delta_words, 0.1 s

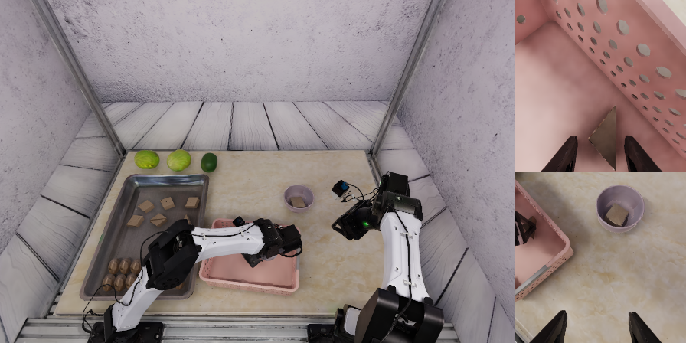R 238 697 429, -36 82 44, 78 1 63, 55. L -27 858 428, -23 86 46, 76 -13 63, 41. Camera 887, -1 74 67, 100 2 0

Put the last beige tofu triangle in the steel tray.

R right 0 tipaway 0 open 1 L down 7 away 5 tipaway 0 open 1
